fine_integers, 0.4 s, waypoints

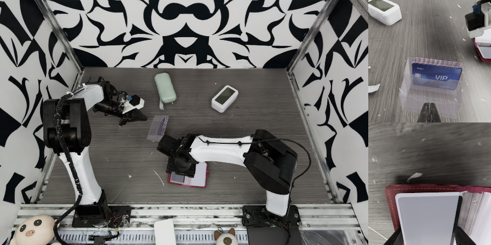R 166 30 21, 1 14 -99, -12 -98 -14, 55. L 367 177 99, -5 -86 -51, -100 5 1, 0. Camera -93 18 839, 51 -1 -86, 0 -100 1
16593,2982,2075,-29942,1870,-63,5498,36737,17684,9851,15441,-16116,8687,0

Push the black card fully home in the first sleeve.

16654,3142,2848,-30027,1875,-79,6304,36725,17684,9833,15448,-16101,8686,0
